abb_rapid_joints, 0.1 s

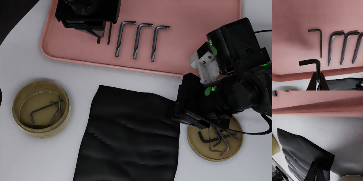R joints 24 101 50 -17 -27 41, 290 -85 17, 10 58 -81, -16 -79 -59, 0. L joints -27 143 136 -76 6 -21, 439 50 59, 4 -15 -99, -13 -98 14, 5. Camera 3 1 701, 44 -3 -90, -1 -100 3
T_ROB_R: MoveAbsJ [24.2,101.3,50.4,-16.8,-27.5,40.9], vmax, fine, tool0;
T_ROB_R: g_MoveTo 0.0;
T_ROB_L: MoveAbsJ [-27.2,143.3,135.8,-75.9,6.4,-20.7], vmax, fine, tool0;
T_ROB_L: g_MoveTo 4.5;

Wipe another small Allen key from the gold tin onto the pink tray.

T_ROB_R: MoveAbsJ [24.2,101.4,50.7,-18.3,-26.5,40.5], vmax, fine, tool0;
T_ROB_L: MoveAbsJ [-26.5,143.3,134.3,-72.2,6.2,-20.0], vmax, fine, tool0;
T_ROB_L: g_MoveTo 0.0;
